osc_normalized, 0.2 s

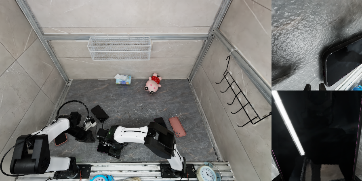R 116 46 21, -2 0 -100, 95 -31 -2, 74. L 164 217 42, -14 -54 -83, -24 -80 55, 12. Camera -117 -57 888, 64 -1 -77, -1 -100 0

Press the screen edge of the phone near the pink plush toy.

[-0.002, 0.047, 0.000, -0.001, -0.006, -0.044, -0.49, 0.000, 0.000, 0.000, 0.000, 0.002, 0.003, 0.75]
